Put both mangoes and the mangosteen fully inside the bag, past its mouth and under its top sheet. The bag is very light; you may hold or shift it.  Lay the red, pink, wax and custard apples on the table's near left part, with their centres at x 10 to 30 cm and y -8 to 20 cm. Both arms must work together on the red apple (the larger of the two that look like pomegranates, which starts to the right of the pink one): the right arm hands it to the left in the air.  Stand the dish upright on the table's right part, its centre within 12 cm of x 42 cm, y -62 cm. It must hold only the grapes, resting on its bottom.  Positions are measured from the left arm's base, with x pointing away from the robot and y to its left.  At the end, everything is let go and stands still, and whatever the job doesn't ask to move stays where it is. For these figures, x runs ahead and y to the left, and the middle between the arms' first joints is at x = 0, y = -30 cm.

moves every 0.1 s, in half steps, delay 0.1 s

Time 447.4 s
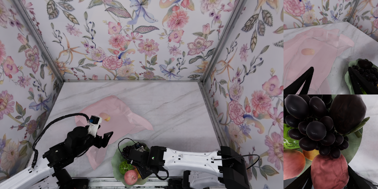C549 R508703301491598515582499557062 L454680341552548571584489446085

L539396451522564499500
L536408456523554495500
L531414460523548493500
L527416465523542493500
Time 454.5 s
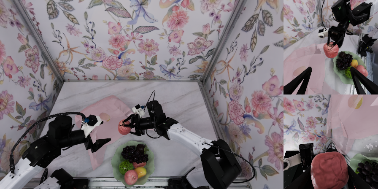C549 R481669340405530497530595501062 L460659331580543542546502411094

R497500490501492508500
R497502490499494506500
R497500492499494506500
R497498496501496504500
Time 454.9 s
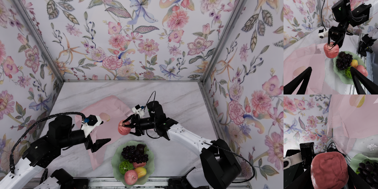C549 R481669340404528496528596501062 L460659331580543542546502411094

R498496498
hold
hold
hold
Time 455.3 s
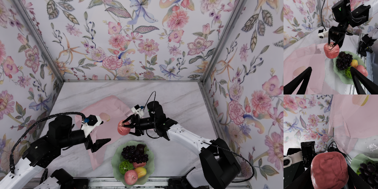C549 R481669339404526494526596502062 L460659331580543542546502411094

hold
L517510508
L534518516
L555528529
L563524542504496499500
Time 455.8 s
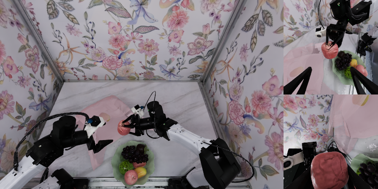C549 R481669339404526494526596502062 L464663331580546539544500410094

L561512546509494495500
L553498545511492491500
L543490542513492490500
L536482535514494488500
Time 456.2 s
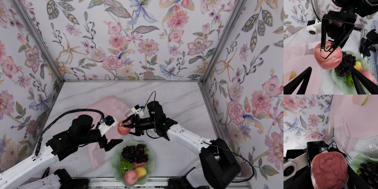C549 R481669339404526494526596502062 L473672335578551537543499410094

L530482530513496490500
L521484523509496491500
L518484518509496493500
L516484516507498493500
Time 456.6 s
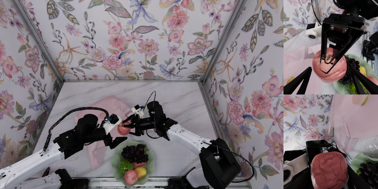C549 R481669339404526494526596502062 L477672338578548539544500410094

L518488516507498493500
L518488518507498493500
L518486516507498493500
L516486514507498493500
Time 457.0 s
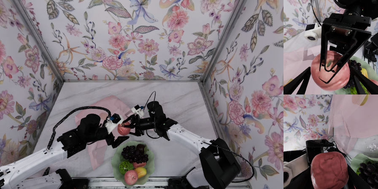C549 R481669339404527494527596502062 L479673340578548539545500411094

L511484511507498495495
L507480511507498495495
L505480509507498495490
L505480509507498495490
